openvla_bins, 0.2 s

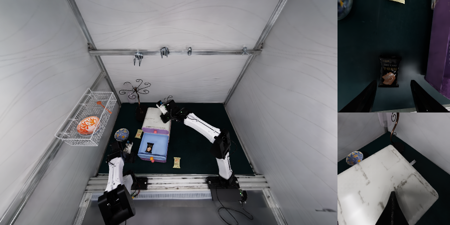R -50 25 838, -53 4 85, 69 -55 46, 0. L -287 332 837, 5 33 94, 99 7 -8, 66. Camera 903, 0 -64 -77

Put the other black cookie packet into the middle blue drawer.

128 128 128 128 128 128 0 128 130 128 126 128 128 190
